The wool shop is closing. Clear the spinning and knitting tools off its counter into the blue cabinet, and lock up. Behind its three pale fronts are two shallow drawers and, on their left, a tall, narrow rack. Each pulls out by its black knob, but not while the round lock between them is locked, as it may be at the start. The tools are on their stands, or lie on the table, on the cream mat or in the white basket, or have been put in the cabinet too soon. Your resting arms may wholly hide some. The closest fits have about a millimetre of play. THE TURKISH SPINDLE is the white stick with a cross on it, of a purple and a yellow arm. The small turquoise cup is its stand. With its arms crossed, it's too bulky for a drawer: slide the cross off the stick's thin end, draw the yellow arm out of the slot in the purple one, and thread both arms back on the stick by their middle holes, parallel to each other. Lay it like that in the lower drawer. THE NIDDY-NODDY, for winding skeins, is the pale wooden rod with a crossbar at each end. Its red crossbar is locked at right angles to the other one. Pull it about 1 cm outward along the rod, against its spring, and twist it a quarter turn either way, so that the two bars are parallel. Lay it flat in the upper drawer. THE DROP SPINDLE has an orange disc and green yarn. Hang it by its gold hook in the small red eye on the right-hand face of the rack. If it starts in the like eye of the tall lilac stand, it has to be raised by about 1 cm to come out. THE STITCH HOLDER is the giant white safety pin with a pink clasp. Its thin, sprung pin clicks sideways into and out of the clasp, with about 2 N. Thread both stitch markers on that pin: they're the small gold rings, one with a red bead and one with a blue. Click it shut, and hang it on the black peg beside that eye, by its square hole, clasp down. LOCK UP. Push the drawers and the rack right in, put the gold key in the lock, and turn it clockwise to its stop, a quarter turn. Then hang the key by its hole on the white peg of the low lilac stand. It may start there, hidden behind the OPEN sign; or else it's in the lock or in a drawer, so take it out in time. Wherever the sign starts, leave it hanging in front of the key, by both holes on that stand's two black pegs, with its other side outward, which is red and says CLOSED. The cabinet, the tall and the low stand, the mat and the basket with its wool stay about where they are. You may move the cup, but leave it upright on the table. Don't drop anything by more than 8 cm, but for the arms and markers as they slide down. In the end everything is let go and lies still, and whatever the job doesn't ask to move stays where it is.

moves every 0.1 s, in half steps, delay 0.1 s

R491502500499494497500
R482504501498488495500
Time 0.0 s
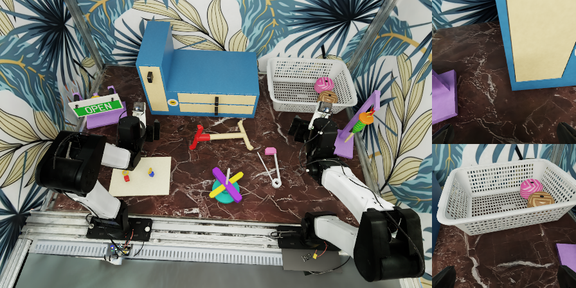C559 R588671377522538590597500477090 L435691395494539592599513501090

R467508501494478489500
R458514501493470482500
R447518501489462475500
R442524498488458473500
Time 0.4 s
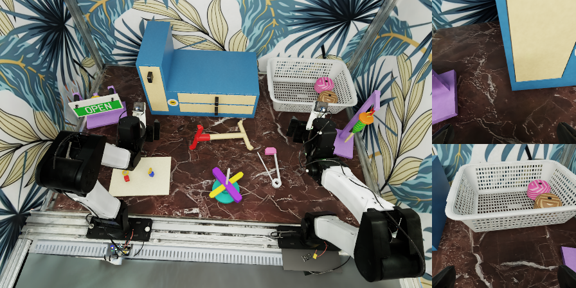C559 R584672377514538591599493487090 L435691395494539592599513501090

R438526497487456470494
R438528497485454469494
R438528497485454469491
R440524498486454468494
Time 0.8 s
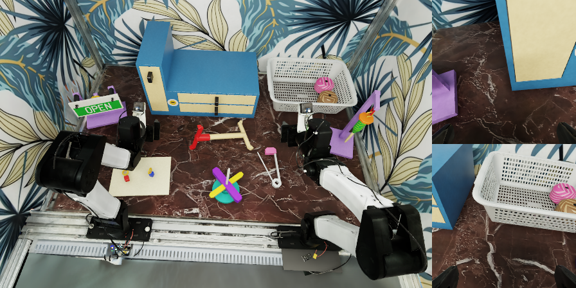C559 R577676376501544590598480509082 L435691395494539592599513501090

R436516500488452468491
R437508503491452470494
R437506505491452470491
R438508501491452470493
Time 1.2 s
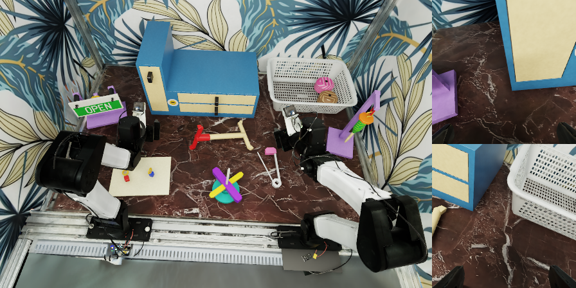C559 R569680376488551585589468532072 L435691395494539592599513501090

R436510500490452469490
R439510499489452471494
R439512499489452471491
R441514496489454471494
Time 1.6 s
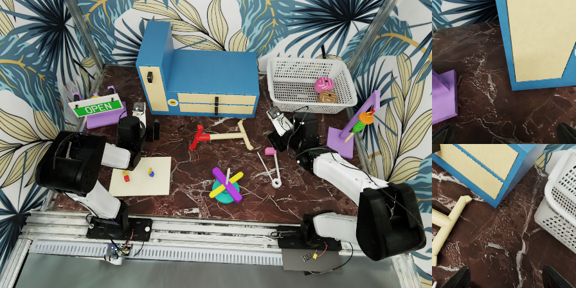C559 R561682377478559578575459552060 L435691395494539592599513501090

R439516495489452471491
R440516493487452470494
R441516494487452470491
R442518492487452470494
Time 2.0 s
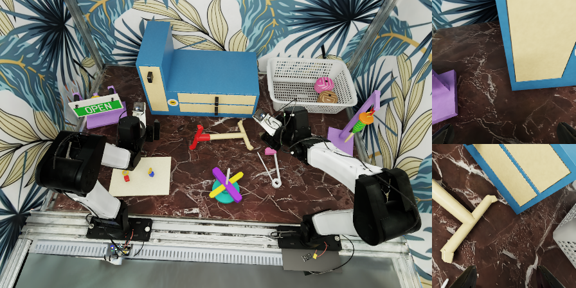C559 R553684377470567568555454569050 L435691395494539592599513501090

R443520490487452470500
R444522488486452472500
R445520487486452472500
R445520487484452471500
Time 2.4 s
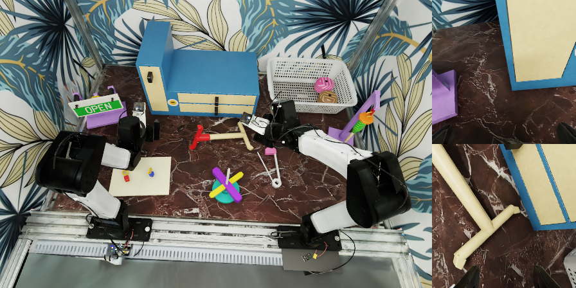C559 R545686378466575557532452582047 L435691395494539592599513501090

R445518487484452471500
R452518485485456474500
R466518483487464479500
R472516483490470483500
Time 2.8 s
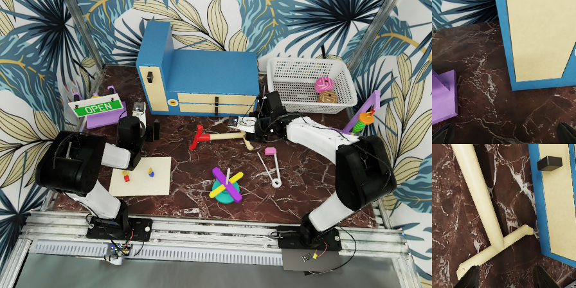C559 R538687379466582546508453588047 L435691395494539592599513501090

R474512489491474485500
R473508492492476488500
R476506494493480490500
R482506492494482493500
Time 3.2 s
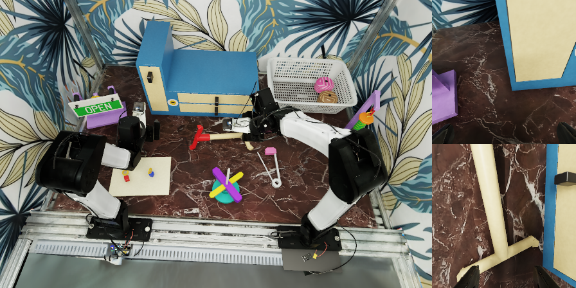C559 R535688379466585541496455589047 L435691395494539592599513501090

R480506491494484493500
R477506492494484493500
R478504495494484493500
R485504494493488495500
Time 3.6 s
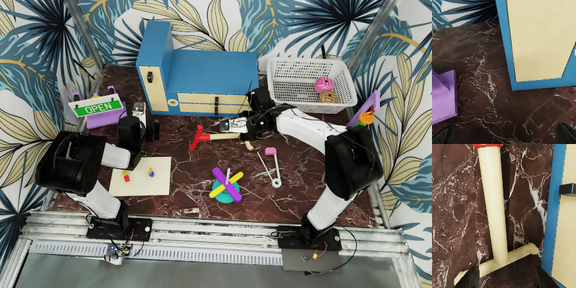C559 R532689380466586539490455589047 L435691395494539592599513501090

R492504492495492496500
R495504491495494498500
R495504491495496498500
R493504490495496498500
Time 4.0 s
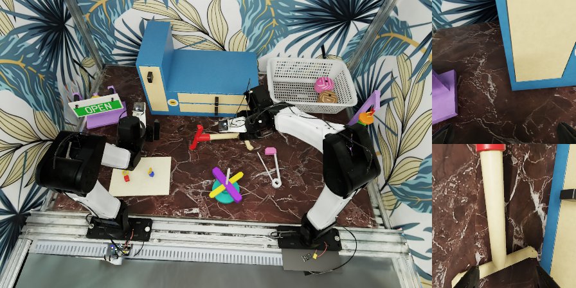C559 R532689380467586538488456589047 L435691395494539592599513501090

R494504493
R496502494
hold
hold
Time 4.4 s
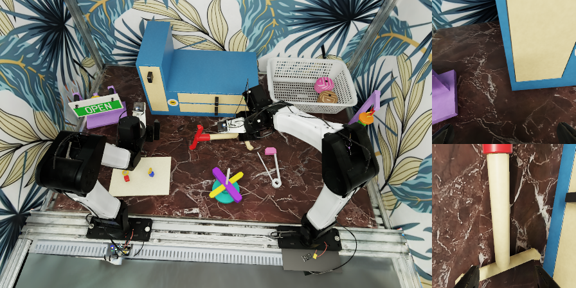C559 R531689379467587536486458590047 L435691395494539592599513501090

hold
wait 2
R492506508504500502500
R485514515505500504500
R477534518
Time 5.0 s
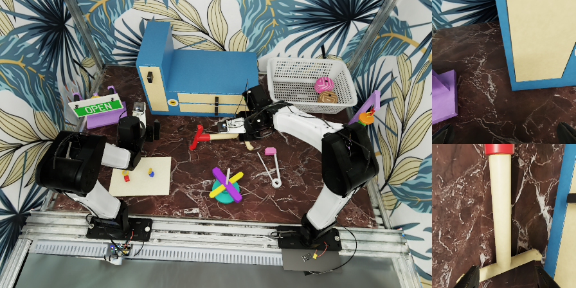C559 R531689379467587536486458590047 L435691395494539592599513501090

R471548520503500503500
R476540514
R482538512501500503500
R486532511501502503500
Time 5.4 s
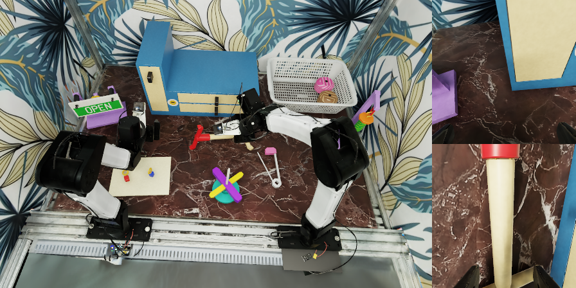C559 R527696381466587535484458589047 L435691395494539592599513501090

R487534510
R489534506
R491520505
R494518504500504500500
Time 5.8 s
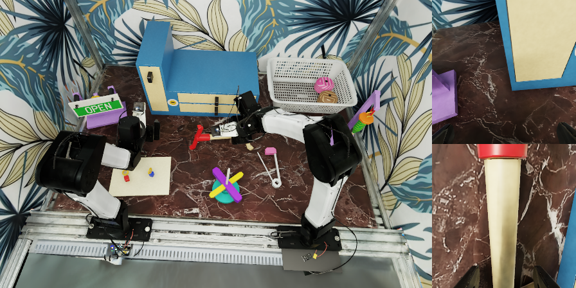C559 R525700382465587535483458589047 L435691395494539592599513501090

R497520503
R497524503
R497520507
R496516509
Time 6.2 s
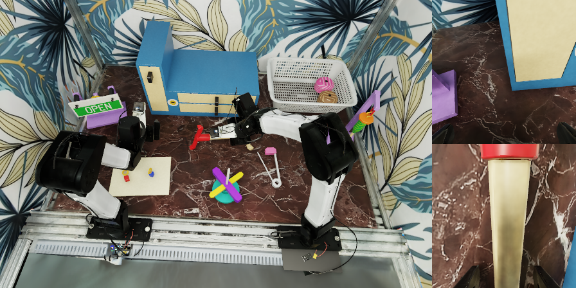C559 R525703382466588533483459590047 L435691395494539592599513501090

R496514509
R497508507
R499504506
R499502506
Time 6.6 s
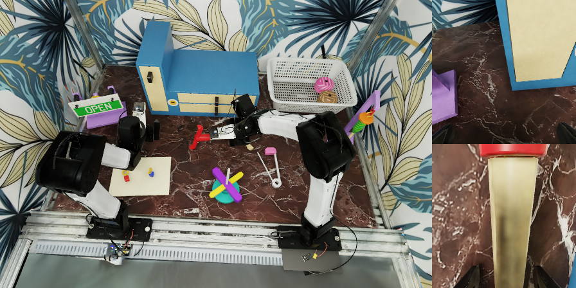C559 R524704383466588533483459590047 L435691395494539592599513501090

R501502507502506501500
R502502505
R503504503
R503504503
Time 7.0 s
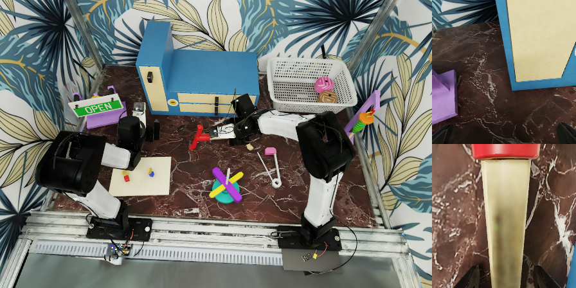C559 R524704383465587535484458590047 L435691395494539592599513501090

R503506499
R503506497
R502506495
R502504495
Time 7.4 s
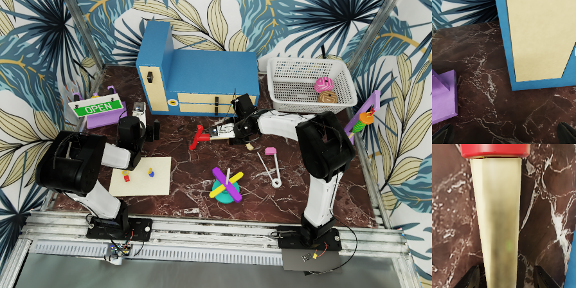C559 R524704384466587536485458589047 L435691395494539592599513501090

R502504495
R502504496
hold
R501502498498500499460
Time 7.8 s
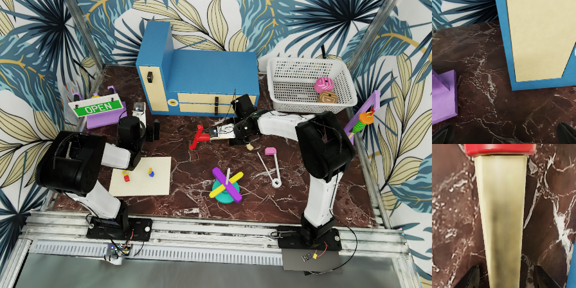C559 R524705383466587535485458590047 L435691395494539592599513501090

R501500498498500499460
R501500498500500500473
R500500500500500500480
R500500500500500500480
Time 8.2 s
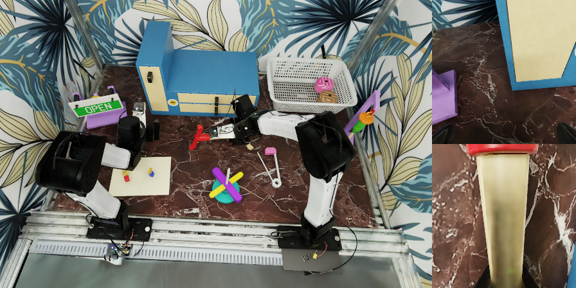C559 R524705383466587535485458590021 L435691395494539592599513501090

R500500500500498500480
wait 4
R503496493496500498490 L516496489501508498500
R507494488493500497490 L529492478500514496500
R509476484491500496490 L547480457501522492500
R510458482491500496490 L560474443502530490500
R509448484493500497490 L557478444501528492500
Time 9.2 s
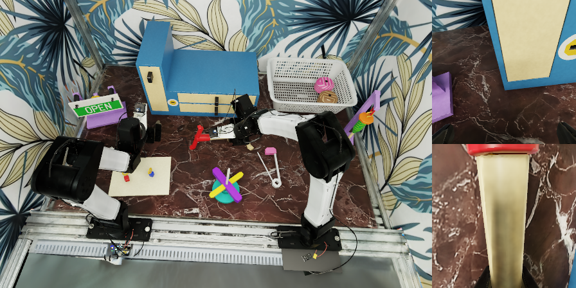C559 R525704382468589532484461591021 L440687391502537593599511494090

R513428486497498497490 L557480444501528492500
R513406490 L561482441500530491500
R509386500508496501490 L562480438500530489500
R517376501513494499490 L563476436502532490500
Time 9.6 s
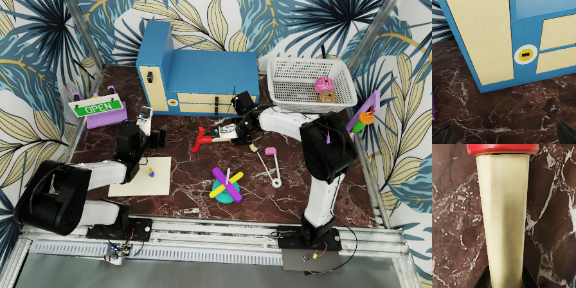C559 R527699379471592527482467593021 L450680384517531593598508480090

R527378494514490498490 L563478436502532490500
R537386486513488495490 L563480436502530490500
R555380474514482489490 L574470430503536488500
R573372469515478485490 L585460421506540485500
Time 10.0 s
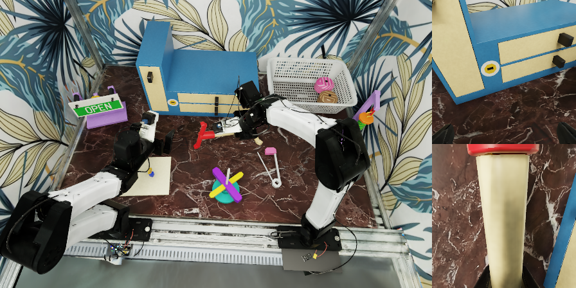C559 R530686376472592528475465590021 L461673375534524591593505464090

R583362466519474482490 L590452415507544484500
R584358463521472481490 L591454411507546484500
R578366467521472481490 L589458412506546485500
R573376469521472483490 L591456413508544486500
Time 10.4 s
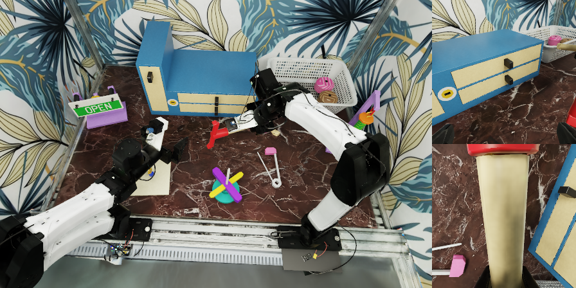C559 R541667372476591533462460583021 L477661362558511581581501442090

R558404477517478486490 L579454425508538486500
R543428482513484490490 L567450438508532486500
R531444485512488492490 L554438452512526483500
R522454490511492496490 L537438470512516483500
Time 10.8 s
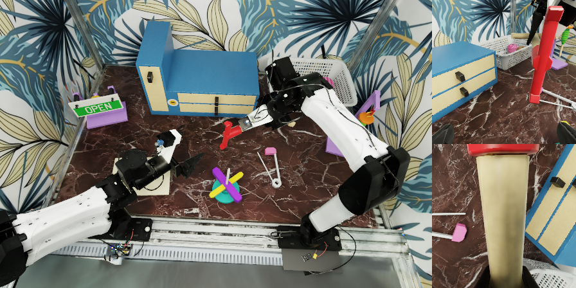C559 R547658370479592534451460578021 L490657350575506566566499425090

R517456496511496500490 L545434478513516481500
R513458499512500503490 L556434483513516481500
R511460500512500503490 L557436486513514481500
R508460501512500503490 L554444497511510485460
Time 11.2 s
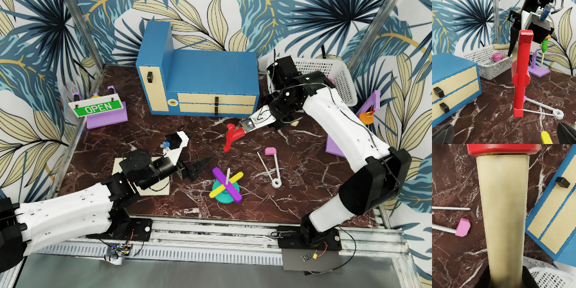C559 R549657370480592533449461577021 L500653346582502558558499418090

R508460501512500503490 L543454512507504488460
R506464501511502505490 L539458521507500488475
R504478500507502503490 L533466519507500490500
R502494501 L526470516506500492500
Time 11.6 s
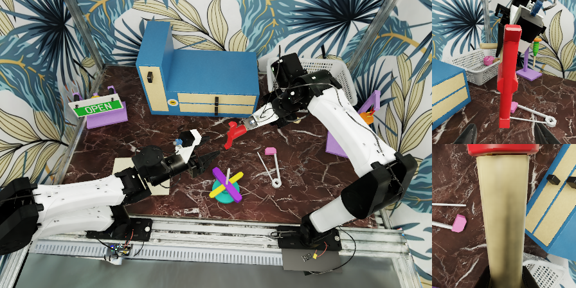C559 R550652369478590538450456574021 L507652348583502556556499417049

R498504504 L520468513506500492500
R498506504 L519466513506500492500
R498506504 L519470513506498492500
R498506504 L519476513505498493500
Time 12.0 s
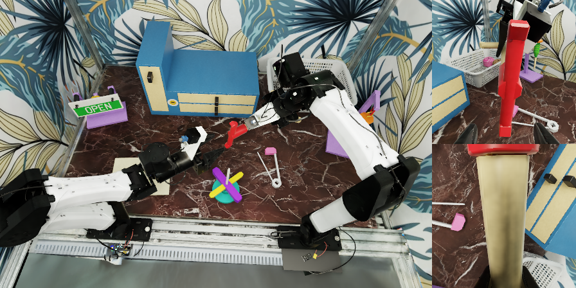C559 R550652369478589539450455574021 L509652350583501556556499417048

R498506504 L519478513505498493500
R498504504 L515476511505498493500
R498504504 L509474508505498493500
R499502502 L504472506505498493500
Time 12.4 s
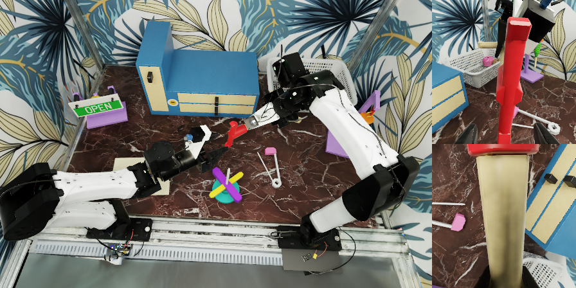C559 R550652369478590538450456575021 L512652351583502555556499417048

L502474505505498493500
L502476505505498493500
L502476505505500493500
L503480503505500493500
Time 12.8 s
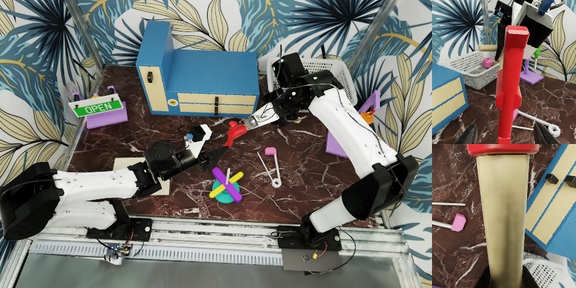C559 R550652369478590538450456575021 L512651351583500556556499417048

L501486503
L503496499
hold
hold
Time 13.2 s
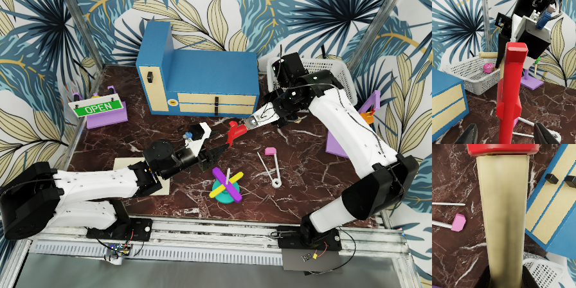C559 R550652370478590538450456575021 L512649351583497556556499417048

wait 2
L502502501501500503500
L504502502
L509500504507498505500
L515502505508498508500
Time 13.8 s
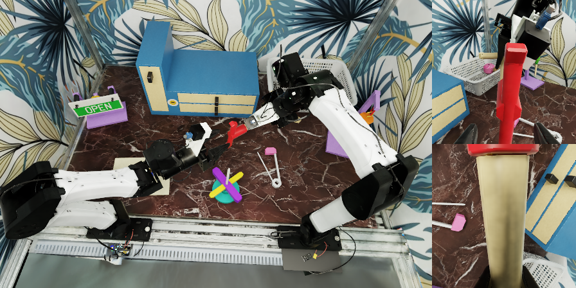C559 R550652370478590538450456575021 L513649351583498556556500417048

L518500508509498508500
L522498510510498507500
L520498513507498505500
L520498513505498502500
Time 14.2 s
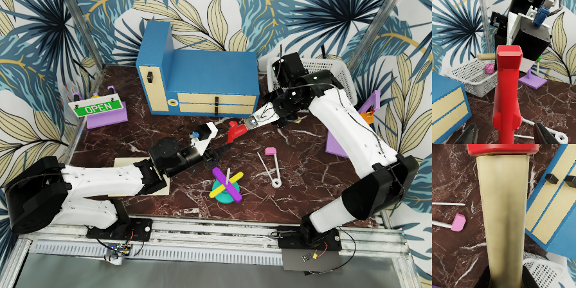C559 R550652370478590538450456575021 L516649353583499556556506417048

L515496511
L513496510
L514496508
L514496508
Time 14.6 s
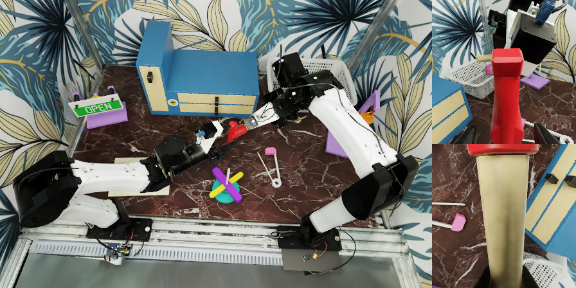C559 R550652370478590538450456575021 L519649354583499556556508418048

L512496507
L510498507
L507498503
hold
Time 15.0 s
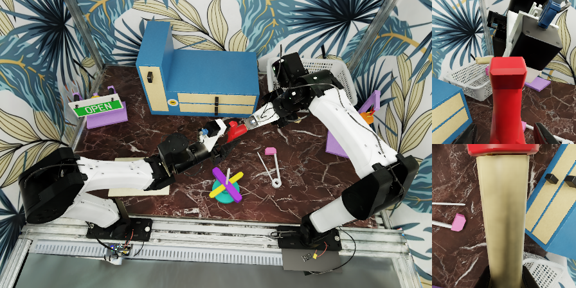C559 R550652370478590538450456575021 L521649356583498556556508418048

hold
hold
hold
L500500500500500500460
L500500500500500500460
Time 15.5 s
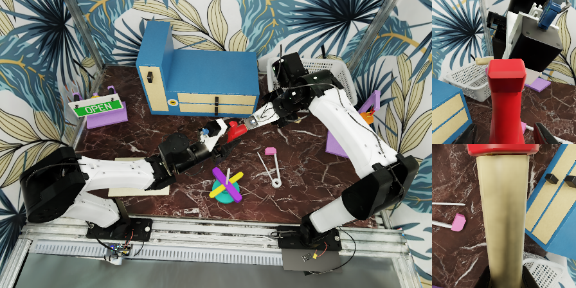C559 R550652370478590538450456575021 L521648356583498556556508418030

L500500500500500500470
L499502502500500500475
L499500502500500500475
L500502500499500502475
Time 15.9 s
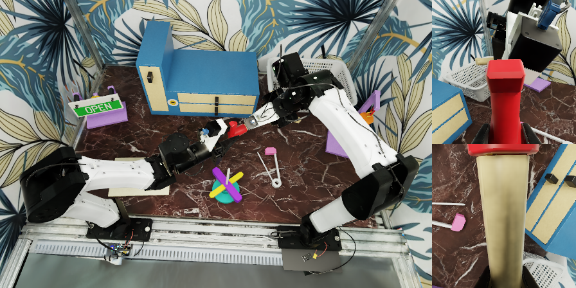C559 R550652370478590538450456575021 L521648356583498556556508418026

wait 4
L496502498
L493502497
L486502492
L480502487
L480502487
L478504486
L476506485
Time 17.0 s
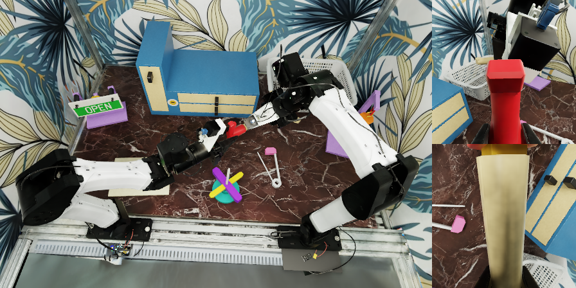C559 R549652369477590538451456575021 L520648355583499556556508418026

R504502502 L475506482
R504502502 L475506482
L478506486
R504502502 L481506487
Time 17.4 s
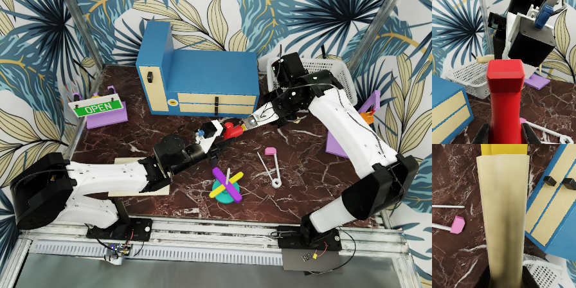C559 R548652369477590538450455575021 L517648354582499557557508418026

R508502501 L485508489
R508502501 L487508490
R508502501 L486508492
R508502501 L486508492
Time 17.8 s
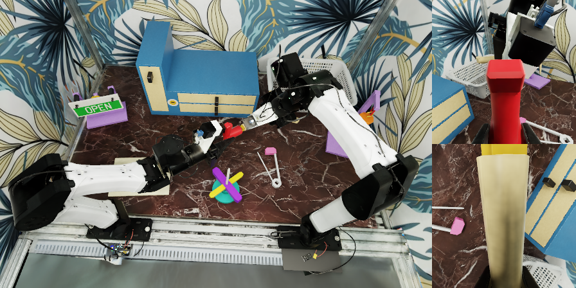C559 R548652369476589538450455574021 L517648353582499557557508418026

R510502502 L489508491
R512502503 L491508492
R514502504 L491508492
R514502504 L490508493
R514502504501502494490 L491508492
R514502504501502494490 L491508492
R514502504501502494490 L492508492
R514502504501502494490 L492508494
R514502504501502494490 L492506494
R514502504501502494490 L492508494
R514502504501502494490 L492508494
R513502506501502494490 L492506494
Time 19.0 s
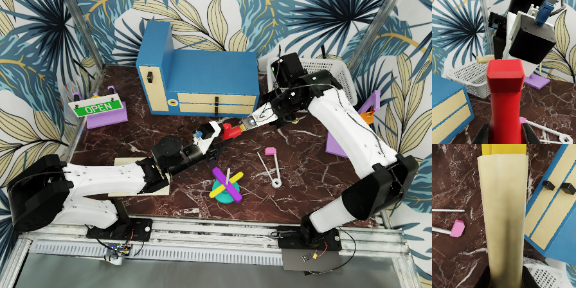C559 R547652369475590537450455575021 L517648353582499557557508418026

R515502506502502495490 L492506494
R515502506502502495490 L493506495
R515502506502502495490 L493506495
R515502506503504493490 L493506495
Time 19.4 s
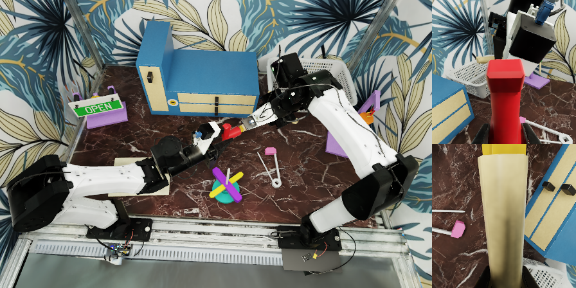C559 R547652369474590536450455575021 L516648353582499557557508418026

R514502508503504493490 L493506495
R515502506503504493490 L493506495
R516502507503504493490 L494506493
R516502509503504493490 L494506493
R516502507503504493490 L494506493
R516502507503504493490 L493506495
R516502507503504493490 L493506495495500496490
R516502507503504493490 L493506495490500493490
R516502509503504493490 L495506496480502487490
R516502509503504493490 L495506498469502480490
R516502509503504493490 L495506498461502474490
R516502509503504493490 L498506495456502472490
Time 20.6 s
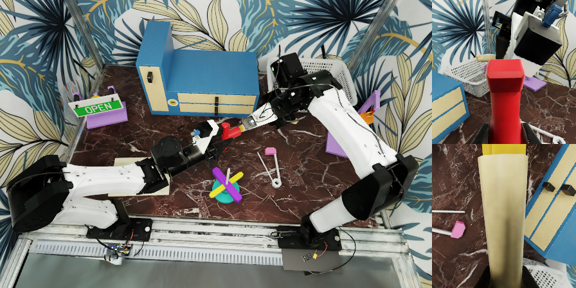C559 R547652368474590536450455575021 L516648353582499557557496418026

R516502509503504493490 L498506495453502468490
R516502509503504493490 L497506497451502467490
R516502509503504493490 L496506498449502467490
R516502509503504493490 L496506498449502467490
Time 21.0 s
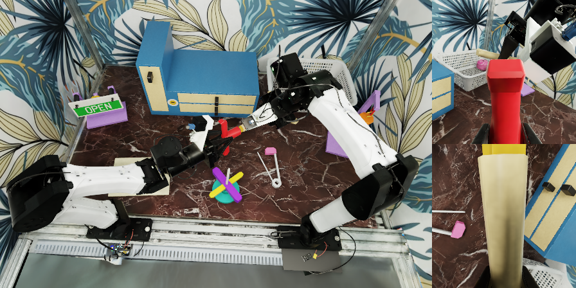C559 R547652368474590536450456575021 L516649353582499557554470422026

R516502509503504493490 L497506497449502467490
R516502509503504493490 L500504496449502467490
R516502509503504493490 L499504497449502467490
R516502509503504493490 L499504497449502467490
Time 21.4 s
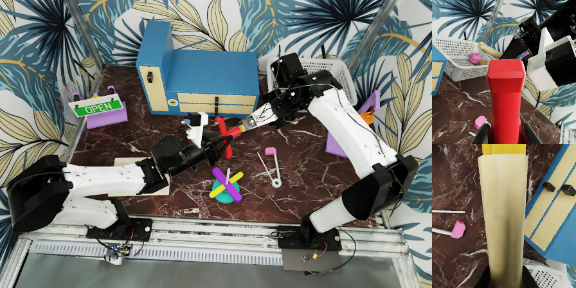C559 R547652368474590536450456575021 L516651353582500557548445431026

R516502509503504493490 L498504499449502467490
R516502509503504493490 L499504497449502467490
R516502509503504493490 L499504497449502467490
R516502509503504493490 L499504497449502467490
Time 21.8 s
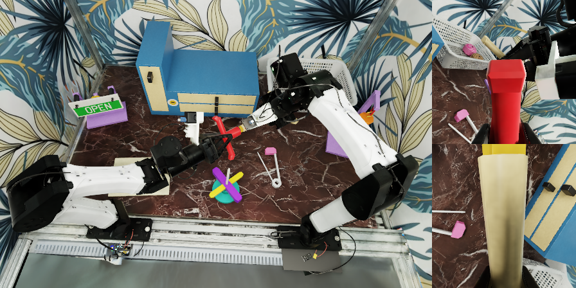C559 R547652368474590536450456575021 L516652353582501557538424447026

R516502509503504493490 L498504499451502467490
R516502509503504493490 L498504499451502467490
R516502509503504493490 L499504497451502467490
R516502509503504493490 L500504496449504467490
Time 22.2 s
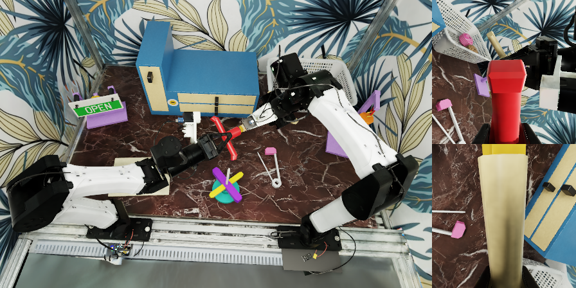C559 R547652368474590536450456575021 L517653352582502557526410466026

R516502509503504493490 L500504496451504467490
R516502509503504493490 L499504497453504468490
R516502509503504493490 L502504496461504474490
R516502509503504493490 L502502496468504479490
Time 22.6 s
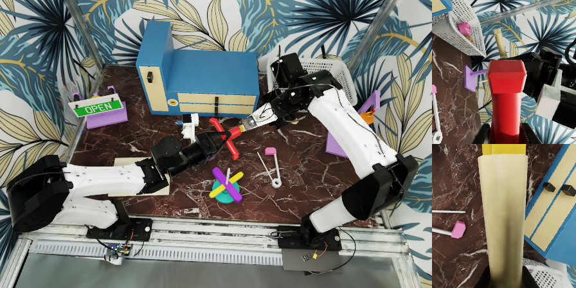C559 R547652368474590536450456575021 L517654351583502556512402486026

R516502509503504493490 L508502501480504487490
R516502509503504493490 L514502504487502490490
R516502509503504493490 L522502510493502495490
R514500508502504495490 L527500514495502496490
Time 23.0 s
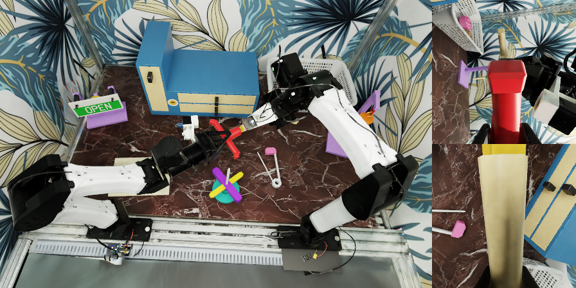C559 R548652369475590536450456575021 L518654351583502556507400493026

R510500507502502495490 L527500514
R506500507502502495490 L523500512
R504500506 L516500509
R500502504 L513500506
